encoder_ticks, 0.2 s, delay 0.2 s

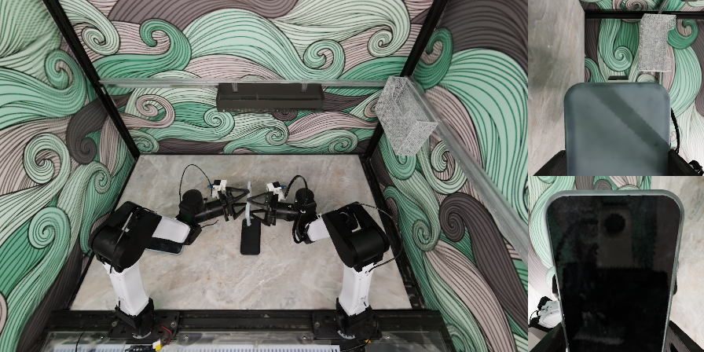R joints 23 109 40 66 -59 91, 323 -12 176, 15 99 -2, -3 -1 -100, 74. L joints -25 108 40 66 41 -90, 357 8 175, 39 -92 -2, 3 -1 100, 74. Camera -137 -51 883, 65 0 -76, 0 -100 0
2308,3286,2509,2800,1381,3079,74,1759,3278,2508,2795,2517,1018,74

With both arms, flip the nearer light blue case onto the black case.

2307,3291,2512,2801,1375,3078,93,1761,3279,2507,2799,2510,1023,56
